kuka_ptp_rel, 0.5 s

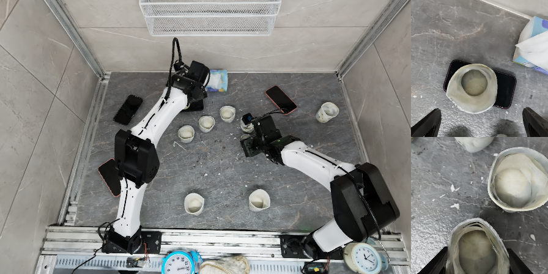R joints 27 102 58 -16 0 0, 371 -116 38, 44 23 -87, 46 -89 0, 57. L joints -25 134 124 -55 -23 -42, 535 140 120, 52 19 -83, 39 -92 3, 91. Camera 23 36 842, 42 3 -91, 2 -100 -2

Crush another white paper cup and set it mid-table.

R: PTP_REL {A1 -0.05, A2 -0.09, A3 0.04, A4 -0.14, A5 -0.04, A6 -0.04}
R: GRIP(52.1)
L: PTP_REL {A1 -0.12, A2 -0.09, A3 0.04, A4 0.18, A5 -0.09, A6 0.15}
L: GRIP(91.4)
